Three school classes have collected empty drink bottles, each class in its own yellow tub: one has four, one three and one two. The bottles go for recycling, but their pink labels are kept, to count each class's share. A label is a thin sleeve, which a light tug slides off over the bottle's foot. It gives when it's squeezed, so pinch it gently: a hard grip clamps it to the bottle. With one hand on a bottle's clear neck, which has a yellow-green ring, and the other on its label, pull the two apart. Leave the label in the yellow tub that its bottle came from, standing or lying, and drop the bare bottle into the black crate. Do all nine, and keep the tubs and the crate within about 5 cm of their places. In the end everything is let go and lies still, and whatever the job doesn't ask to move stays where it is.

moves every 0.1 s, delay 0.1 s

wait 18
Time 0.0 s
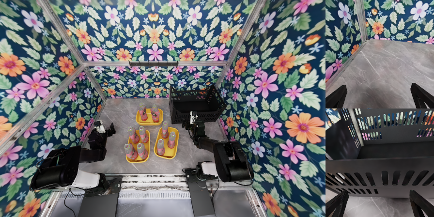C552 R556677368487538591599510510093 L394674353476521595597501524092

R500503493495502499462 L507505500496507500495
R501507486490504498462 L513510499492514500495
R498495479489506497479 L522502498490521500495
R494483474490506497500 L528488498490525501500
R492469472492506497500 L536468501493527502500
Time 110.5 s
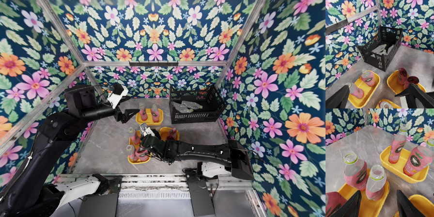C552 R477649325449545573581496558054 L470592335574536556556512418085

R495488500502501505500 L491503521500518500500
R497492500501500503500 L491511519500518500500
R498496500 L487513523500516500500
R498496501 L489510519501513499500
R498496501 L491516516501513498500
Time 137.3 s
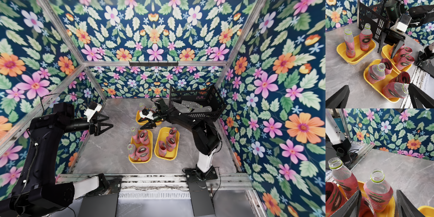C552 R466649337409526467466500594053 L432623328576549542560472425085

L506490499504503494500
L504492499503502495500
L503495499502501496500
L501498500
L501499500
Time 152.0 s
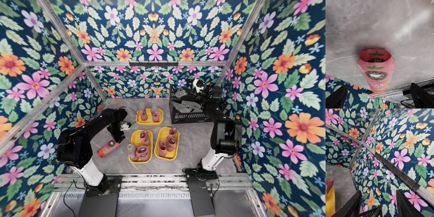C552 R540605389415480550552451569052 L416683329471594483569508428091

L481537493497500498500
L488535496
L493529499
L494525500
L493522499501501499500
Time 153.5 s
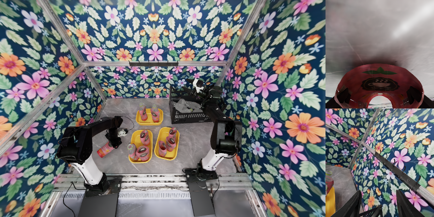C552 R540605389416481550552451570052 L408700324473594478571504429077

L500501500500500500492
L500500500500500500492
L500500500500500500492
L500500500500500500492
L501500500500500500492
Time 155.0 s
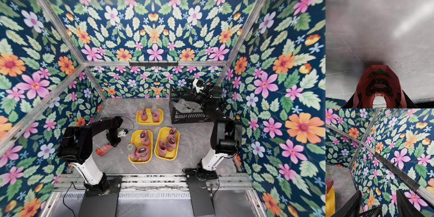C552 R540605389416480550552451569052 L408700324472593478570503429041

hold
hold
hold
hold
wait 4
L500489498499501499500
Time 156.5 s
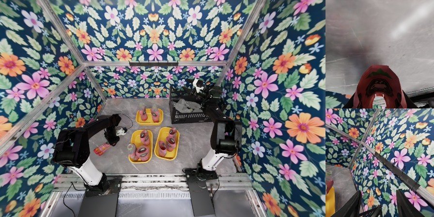C552 R540605389416480550552451569052 L408693324477595479571501429041

L517459506516506480500
L523457508518507478500
L527457509519507478500
L530458511520507478500
L533458514521506477500
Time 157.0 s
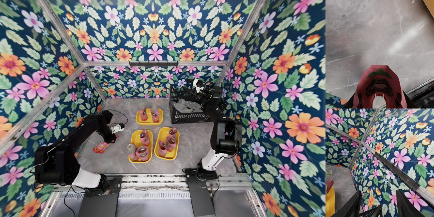C552 R540605389416480550552451569052 L414680325499600497568498427041

L535458516523506477500
L537458518524506477500
L538458519525506477500
L539460520525506477500
L540463519525506476500
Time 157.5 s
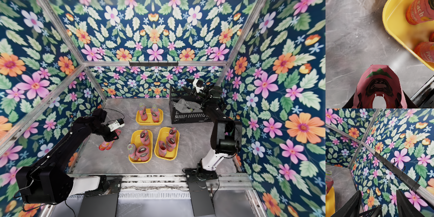C552 R540605389416480550552451569052 L425667328524595518566497424041

L540465517524507476500
L541465516525508476500
L541464517526508476500
L540464515527509475500
L538463515527509475500
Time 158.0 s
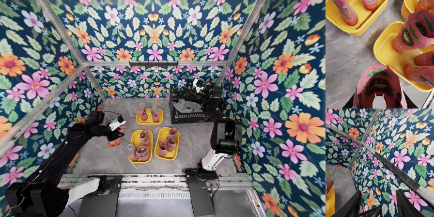C552 R540605389416480550552451569052 L437660330547581534562497422041

L529467514523508481500
L527465513523509481500
L525466511523509481500
L523469508522509483500
L521468506522509483500
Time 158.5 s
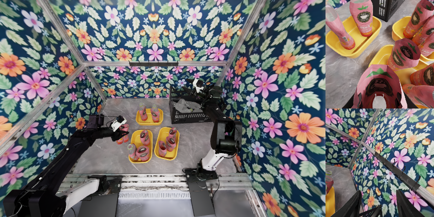C552 R540605389416480550552451569052 L445657332565564542558495418041

L520467505523509483500
L518469503522509484500
L516470502523510483500
L515469502524511482500
L513471500522510485500
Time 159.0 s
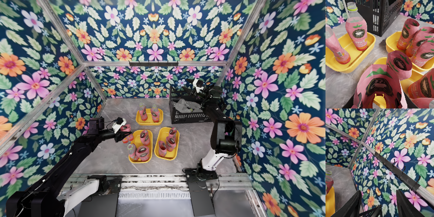C552 R540605389416480550552451569052 L451656332578545544551494414041

L510470500522509486500
L509469500522509486500
L506471499520508490500
L505472500517506493500
L504474501516505496500
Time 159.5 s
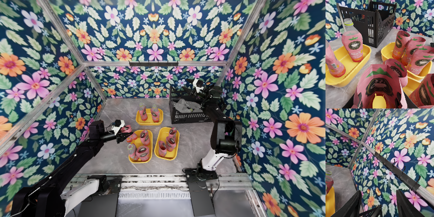C552 R540605389416480550552451569052 L453655331585531543547495412041

L503478500514504497500
L502481499512504498500
L502483499511503499500
L501485499510503499500
L501488500509502500500
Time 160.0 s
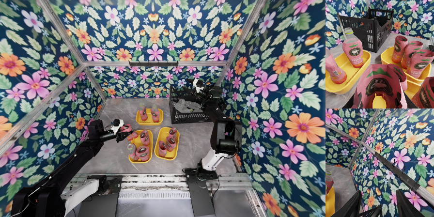C552 R540605389416480550552451569052 L453651332587526543544499410041

L500492500506501500500
L500496500504500500500
hold
hold
hold
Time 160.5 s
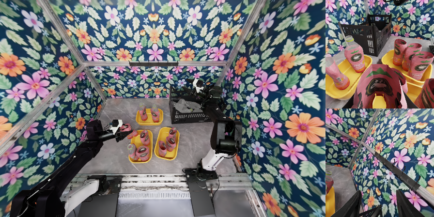C552 R540605389416480550552451569052 L454648332588522543543505410041

hold
hold
L500501501499500501527
L500501501499500501527
L500501501499500500516
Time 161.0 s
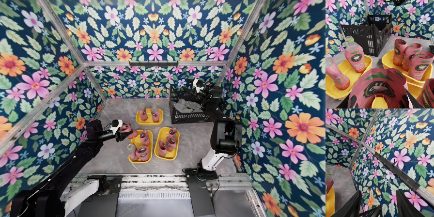C552 R540605389416480550552451569052 L454648332588522543543506410059

hold
hold
hold
hold
hold
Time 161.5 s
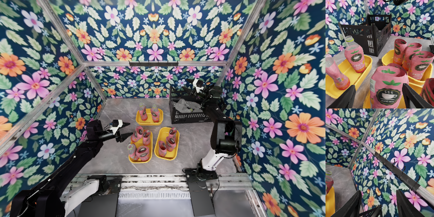C552 R540605389416480550552451569052 L454648331588522543543506410067

L500499504499500497500
L501498507499500494500
L503503508499500491500
L504509507499501489500
L505516503499501489500
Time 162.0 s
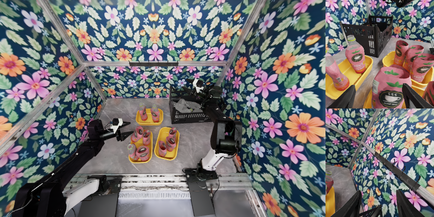C552 R540605389416480550552451569052 L454650334588519543544500410067

L506516501500502491500
L508516500503502494500
L509518500505501496500
L508512498505501498500
L508513497505501499500
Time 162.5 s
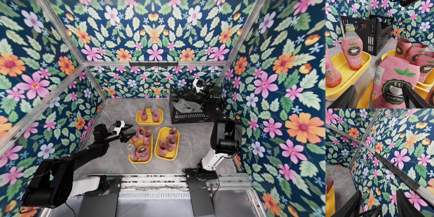C552 R540605389416480550552451569052 L455662335590515542543490410067

L506510500506500499500
L506516500504500500500
L505513499
L505507499504499500500
L504506499504499500500
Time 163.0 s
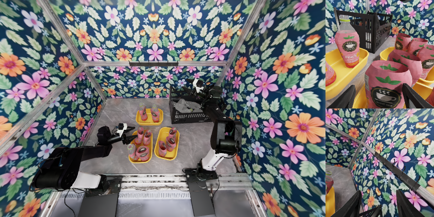C552 R540605389416480550552451569052 L457667335591513540542492409067

L504509499
L504510499
L504509499
L504509498
L503507498501498500500
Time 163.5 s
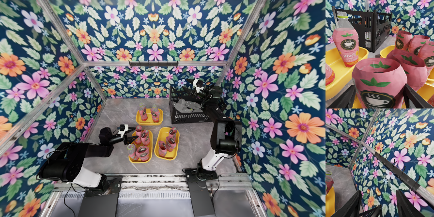C552 R540605389416480550552451569052 L458671335591513540541492409067

L502504499
L502502499
L502502499
L502502498
L501502498
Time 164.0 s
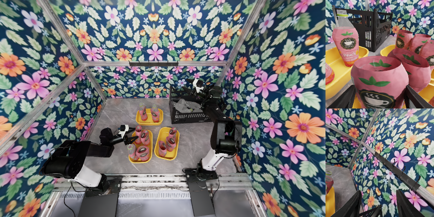C552 R540605389416480550552451569052 L458672335590513541542492409067

L501502498
L501502498
hold
hold
hold
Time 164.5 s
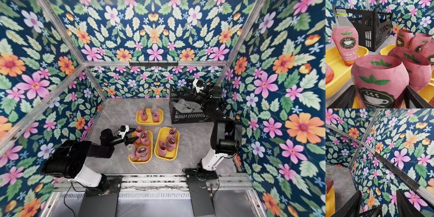C552 R540605389416480550552451569052 L459672335590513542543493410067

hold
hold
hold
R493506493498497498500 L500500500500500500516
R486512486495495496500 L500500500500500500516
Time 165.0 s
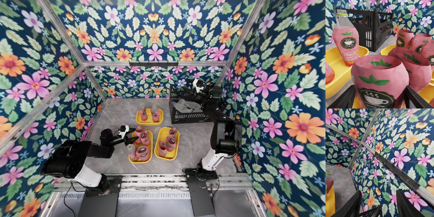C552 R540605389416481550552451569052 L459672335590513542543493410071

R477517476493493494500 L494499495499501500509
R469517468493490493500 L488497491498502500500
R466515464494489492500 L484495487497503500500
R467517464494488492500 L481490485498503500500
R468521465492488492500 L481489483497504501500
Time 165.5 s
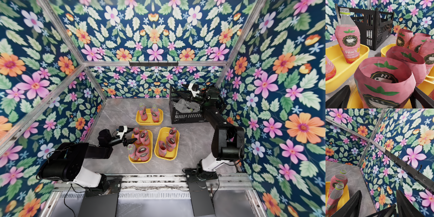C552 R532610381412489545545454577052 L455672334589514543544491411083

R467524465491488492500 L481491482496504501500
R476519474493490494500 L488495485496504500500
R477519473493490494500 L491496487496504500500
R476520471493490494500 L492495489496503500500
R470522464492488493500 L488490490497502501500
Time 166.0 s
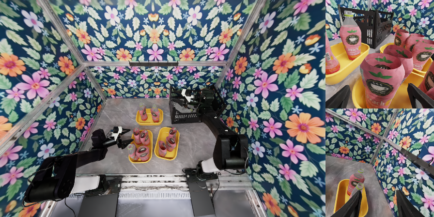C552 R522616371407499537534458584052 L449669330589516542544489411083

R477515470495489495500 L492488493
R478514470495490494500 L493487494499503500500
R476518469493489494500 L493487493498503500500
R470520463492487493500 L490485493498502500500
R478515471494490495500 L493485494
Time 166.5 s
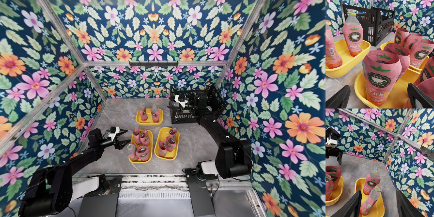C552 R512622360404508525521463590052 L445667328588519543546488412083

R480516472494491494500 L494485493499503499500
R478516471493490494500 L494484492498503499500
R472518465492488493500 L492479493498503500500
R470516462493487493500 L492475492499502500500
R471514462493488493500 L493475490498502500500
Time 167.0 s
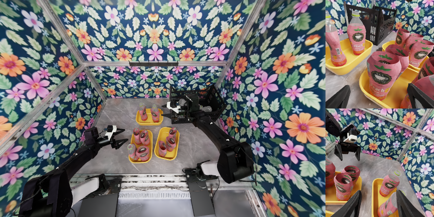C552 R502629349402518512506470595052 L441663328587523544548488413083

R472511463494488493500 L494477488496502499500
R472510464494488493500 L495473489496502499500
R472508465494487493500 L495471489496502500500
R471507465494487494500 L495468488496501500500
R470508466494487494500 L495465487496500501500
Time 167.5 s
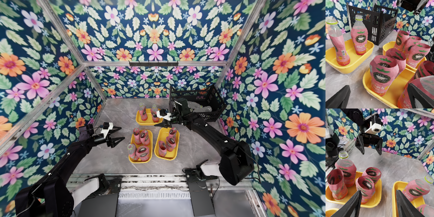C552 R490636335404529495489480597052 L438656328585527544549487414083

R470512467493487493500 L495464486496500501500
R470512468493488493500 L496464486496499502500
R479506479495491496500 L498475487496499501500
R479505478495491496500 L497476485495499502500
R478505477495491496500 L495476485495499502500
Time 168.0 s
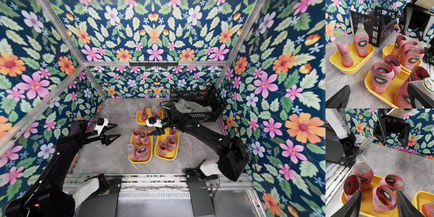C552 R479641323409537480474488596052 L436645326584531545550487415083

R475505473495489496500 L494471487497499503500
R478504476494490496500 L496475488497499502500
R482503482494493496500 L497483487495499501500
R485501485495494497500 L497486488495499500500
R487500485495494498500 L497487489495499499500
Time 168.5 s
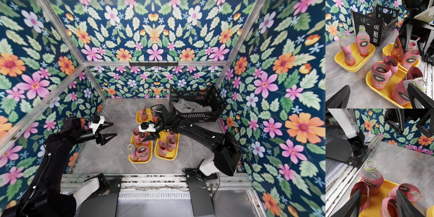C552 R472645314414541469464494593052 L433637324581536546553489416083

R489499487496495499500 L498488490496500499500
R490498489496495499500 L498488491497500499500
R490497490496495499500 L499488491
R490497491496495499500 L499488491
R490497490496495499500 L499488492498500499500
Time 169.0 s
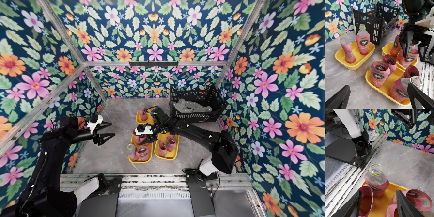C552 R468646311417544465460498592052 L432635323580538545553487416083

R492497490496496500500 L499488493
R494496492497497500500 L500490493
R495496495497497501500 L501491493
R496495496497497501500 L501492493
R496495496497497501500 L501492494
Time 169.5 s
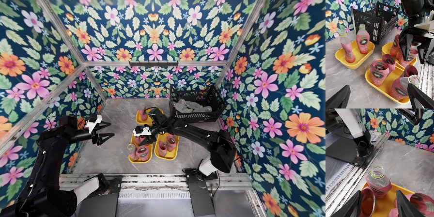C552 R467647309418545463459499591052 L431634322580539545553487416083

R496495496497497501500 L501491495
R496495496498497502500 L501492495
R497495496498497502500 L502495496
R498496495498497502500 L502497497
R499495496498498502500 L502497498
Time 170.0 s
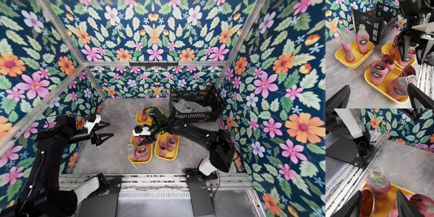C552 R467647309419544463458499591052 L431632322580540545554485417083

R499496496 L501497499
R500498497 L501497500
R500498499 L501497500
L501497500
L501497500
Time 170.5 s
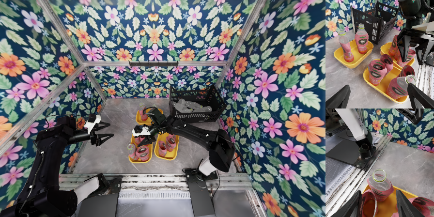C552 R466646308419543460457501590052 L431632321580540544553484417083

L501498500
hold
hold
hold
hold
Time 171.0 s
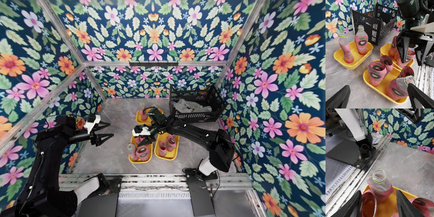C552 R466646308419543460457501590052 L432632321581539545553485417083

hold
R492504498
R484508497501501501500
R474516492
R468526489
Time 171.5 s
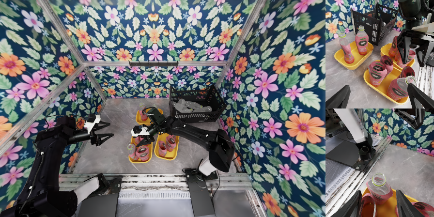C552 R464645307418541460456499590052 L432631321581538545553486417083

R471532491500503497500
R475530494500504497500
R482522499501504497500
R486517501501504498500
R490515502501504498500
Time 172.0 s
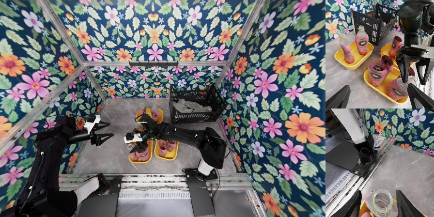C552 R455652301419540457454501589052 L432631321581538545553486417083

R491515502501504498500
R494515502501503497460
R496515502501503497460
R498514503501503497466
R499513503501503497474
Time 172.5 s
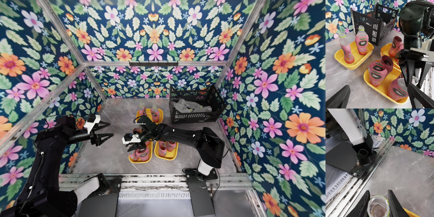C552 R452653301418540458454500589027 L432631321581538545553486417083

R499513503501503497474
R499513503501503496474
R499513503501502496490
R500512503501502496490
R500508504500502496490
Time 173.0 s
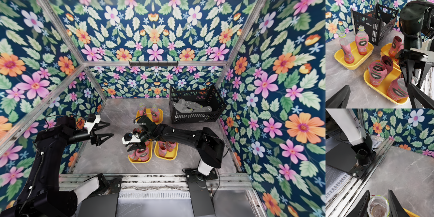C552 R452653301418540459455500589027 L432631321581538545553486417083

R500505505500502495490
R500492506499502494490
R500479507499502494490
R501462505500501495490
R502447502
R502442501500499501490
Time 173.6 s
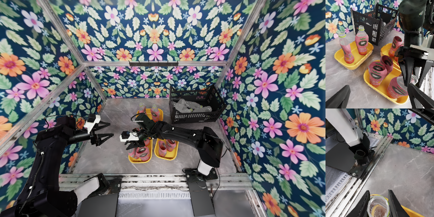C552 R451648303419544461457503590027 L432632321581538545553486417083

R504445499499499503490
R505457500496500505490
R505462503494501507490
R503463512490502510490
R502458521488502514490
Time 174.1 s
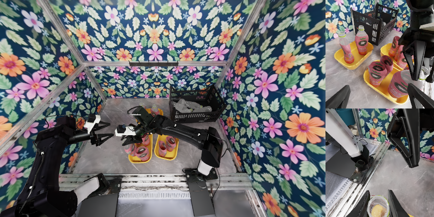C552 R449637304418543462459504591027 L432632321581538545553485417083

R499458532487503515490
R496463537486503514490
R494470536485502512490
R495472524490500511490
R494467519492499511490
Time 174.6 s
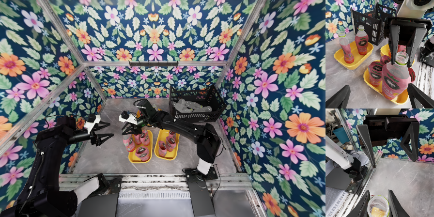C552 R448633319411529465469517594027 L432632321581538545553485417083

R494462516495499512490
R493464518495499512490
R495469517496499510490
R497471515496499509490
R499471509499499508490
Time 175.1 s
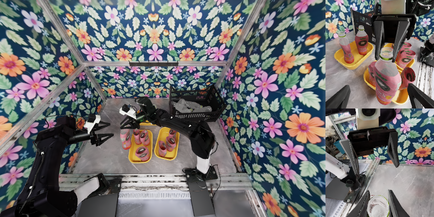C552 R444631326408521467472524593027 L432632321581538545553485417083

R499470506500498508490
R499471506500498508490
R498472508500499508490
R498475508500499508490
R498475509500499507490
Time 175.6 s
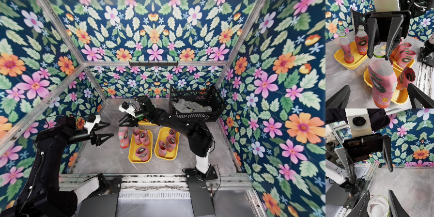C552 R442629329407517468473527592027 L432632321581538545553485417083

R499474508501499507490
R501473506502499507490
R503474504503498507490
R504475503503498506490
R504476502503498506490
